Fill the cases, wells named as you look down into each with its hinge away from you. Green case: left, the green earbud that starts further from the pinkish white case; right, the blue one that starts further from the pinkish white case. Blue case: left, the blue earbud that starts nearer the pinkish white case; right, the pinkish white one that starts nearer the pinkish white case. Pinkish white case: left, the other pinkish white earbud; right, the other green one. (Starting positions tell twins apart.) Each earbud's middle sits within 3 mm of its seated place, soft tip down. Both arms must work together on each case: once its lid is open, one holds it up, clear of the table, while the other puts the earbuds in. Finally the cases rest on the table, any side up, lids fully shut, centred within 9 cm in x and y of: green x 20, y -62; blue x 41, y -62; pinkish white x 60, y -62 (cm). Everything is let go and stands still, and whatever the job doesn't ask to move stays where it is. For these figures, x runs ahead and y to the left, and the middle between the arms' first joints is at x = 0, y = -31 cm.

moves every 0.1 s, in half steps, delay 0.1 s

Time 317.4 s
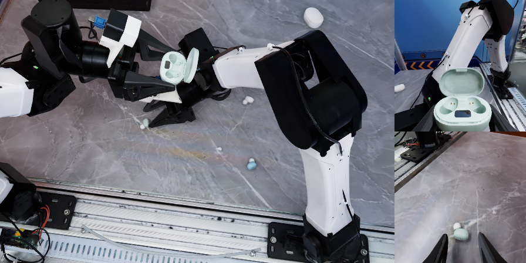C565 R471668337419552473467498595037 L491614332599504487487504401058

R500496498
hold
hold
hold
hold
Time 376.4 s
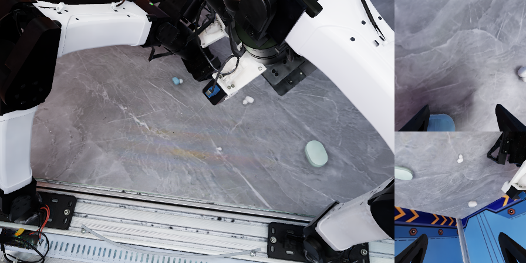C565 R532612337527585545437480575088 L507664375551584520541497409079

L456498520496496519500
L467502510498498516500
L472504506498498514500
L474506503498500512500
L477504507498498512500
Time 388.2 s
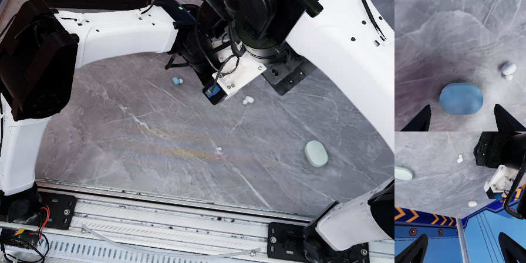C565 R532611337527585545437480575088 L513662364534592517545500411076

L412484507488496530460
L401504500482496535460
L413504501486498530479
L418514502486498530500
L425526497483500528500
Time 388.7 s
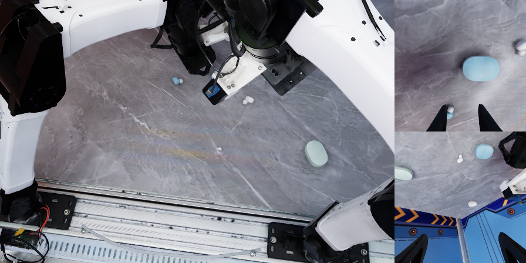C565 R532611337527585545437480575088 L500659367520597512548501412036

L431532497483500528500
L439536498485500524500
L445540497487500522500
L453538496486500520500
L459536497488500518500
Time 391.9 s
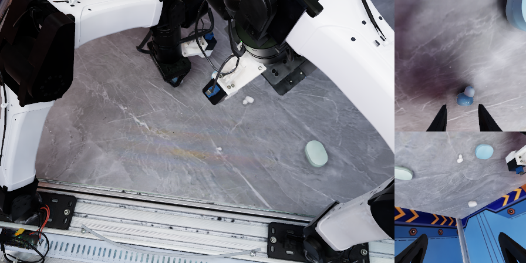C565 R532611337527585545437480575088 L484671366500600500547499412036

L510522503
L508516501
L508510501
L508504501
L508502501
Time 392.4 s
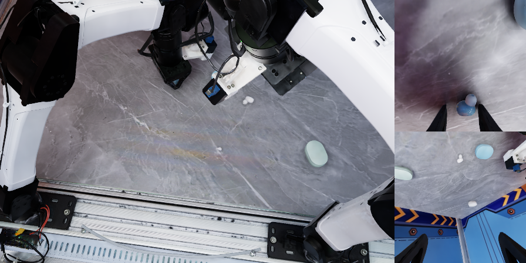C565 R532611337527585545437480575088 L485674366500600500546499411036

L508502501
L508502501
L506502499
L506502499
L504502499
hold
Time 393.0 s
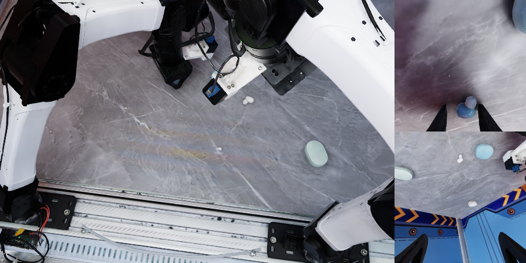C565 R532611337527585545437480575088 L485674366501600500546500411036

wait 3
L502498498
hold
L504498498
L503498496
L504498498
hold
hold
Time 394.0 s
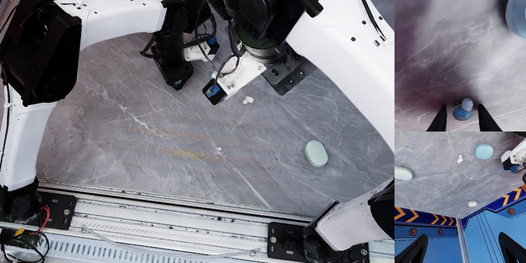C565 R532611337527585545437480575088 L486674366501600500545500411036

hold
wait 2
L500498500500500500477
L500498500500500500477
L500498502500500500488
L500498502500500500495
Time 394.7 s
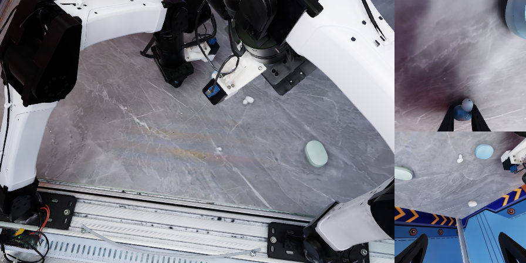C565 R532611337527585545437480575088 L486674366501600500545500411019

L502498502502500500495
L502498502502500500495
L502484502502500500505
L500468500
L493446505500488500500
L483430510500476500500
L464434519500452498500
L447442525500432498500
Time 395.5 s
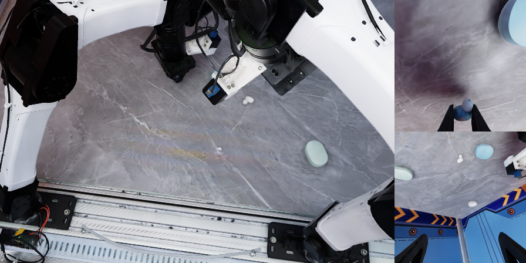C565 R532611337527585545437480575088 L487668367501600501551500414019

L432450533500416498500
L429446541502410498500
L437446540503408496500
L441446542505408495500
L443450542507406495500
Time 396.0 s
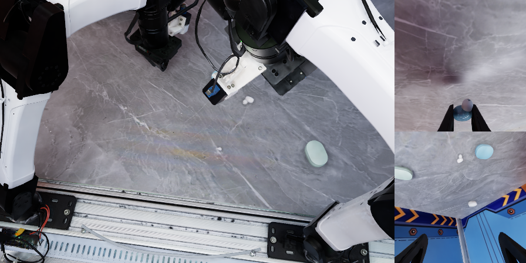C565 R532611337527585545437480575088 L475667374499600497588500452019

L441452542507406495500
L441458542507404495500
L441462542507404495500
L441468542507404495500
L441474542507406495500
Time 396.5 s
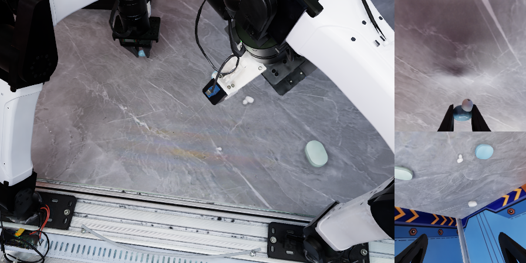C565 R532611337527585545437480575088 L464666381500600498600501507019

L441482542507406495500
L441488544508406497500
L449504543506414497500
L454520538506422497500
L469538528504446498500
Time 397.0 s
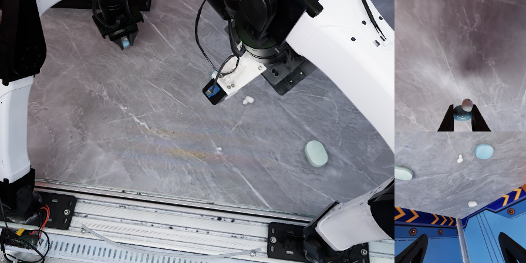C565 R532611337527585545437480575088 L454666389501600500582499557019

L480554517502464500500
L486550504498480500500
L488540500498488500500
L488522502500492500500
L488512500
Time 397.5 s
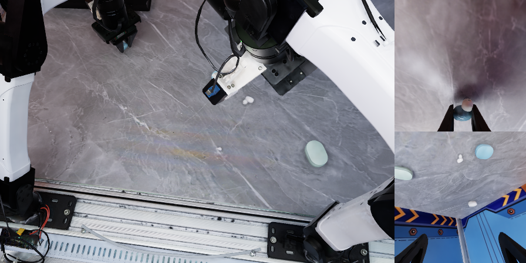C565 R532611337527585545437480575088 L453673391502600502573498568019

L488508500
L487508496
L485506494
L485506494
L487504496
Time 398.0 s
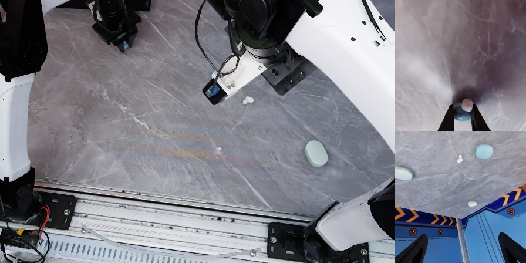C565 R532611337527585545437480575088 L452674391502600502573498569019

L492500499
L496498499
hold
hold
L500494502
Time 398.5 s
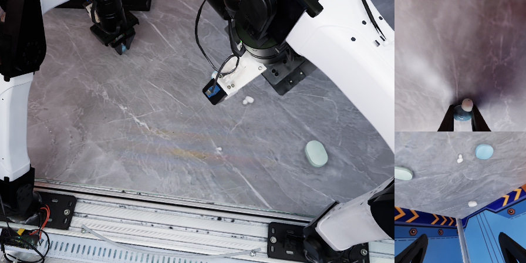C565 R532611337527585545437480575088 L451674391501600501572498570019

L500494502
L500496502
L500494502
L500496502
L500496502
L500496502
L500496502
L500496502
L500496502
L500496502500502500517
L500496502500502500517
L500496502500500500511
L500496502
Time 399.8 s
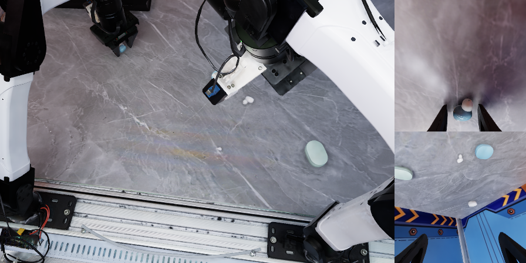C565 R532611337527585545437480575088 L451674391501600501572498570035

L500496500
L500496502
R496510502501510506489 L500484500
R493520507501520510489 L502472500
R486540516505540522494 L503450496504504499500
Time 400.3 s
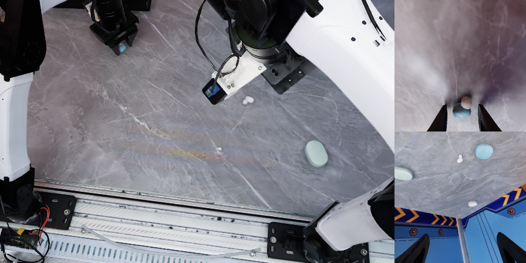C565 R532611337527585545439478576078 L451672391501600501572498570035

R479558523504558532500 L507432491508508499500
R471572528505570538500 L520428481522524495500
R468574532505576542500 L533428478535538491500
R468572530508580543500 L543446470547550490540
R468568530508584543500 L557462475555558489540
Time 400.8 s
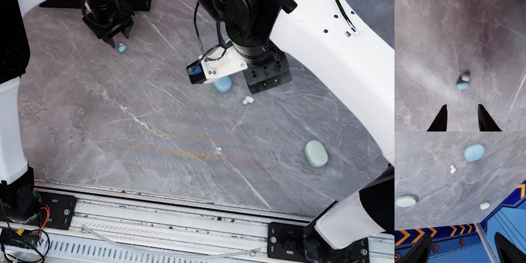C565 R529620341526588539472468591078 L452662387504599509577491563045

R468566530508586543500 L565476486561562488532
R468568530505586542500 L568478497565562486513
R471568528505588540500 L569474503568562483507
R473568528505588540500 L571468505570562483500
R473566526505590538500 L577464502570564481500
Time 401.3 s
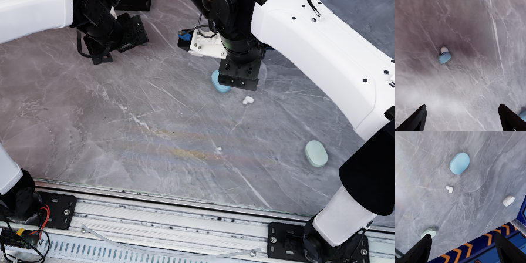C565 R524631347522593531533463587078 L460659377520591536593471522087

R473566526503590536500 L581460500572566479500
R473564526502590534500 L584460495572568479500
R475562527502590534500 L584458491572568477500
R475556527502592534500 L586456491574568477500
R474552530504592534500 L587452487576568476500
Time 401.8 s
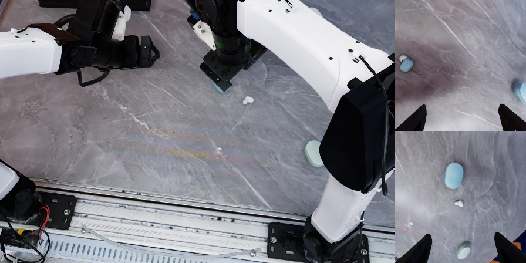C565 R521642351518596522578472556078 L468659372544573552590463476087

R474550530504592532500 L589450483575570474500
R474548532504592530500 L588444477577570474500
R474546532502592528500 L586444475577572472500
R476546531500594528500 L585454467575572474500
R477546529499594526500 L582468459574572477500
